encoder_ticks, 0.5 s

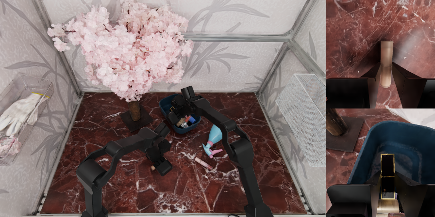R joints 25 139 117 -32 -12 -15, 539 -19 57, 44 42 -79, 69 -72 0, 19. L joints -37 108 69 -46 8 15, 263 75 18, -2 -17 -99, -79 -60 12, 16. Camera -113 56 874, 64 -1 -77, 0 -100 1
2329,3634,3380,1687,1914,1872,19,1625,3273,2833,1522,2142,2219,16

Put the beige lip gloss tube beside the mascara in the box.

2332,3650,3390,1691,1917,1875,30,1630,3249,2881,1447,2145,2182,3
